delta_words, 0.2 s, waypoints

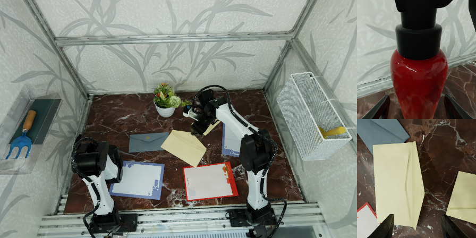R 84 864 513, -38 93 5, 52 17 83, 62. L -464 929 397, -93 17 32, 33 1 94, 70. Camera 968, 0 83 56, 100 1 0

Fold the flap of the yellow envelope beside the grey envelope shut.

R left 7 down 23 away 1 tipaway 0 L right 35 up 13 near 11 tipaway 0 open 1
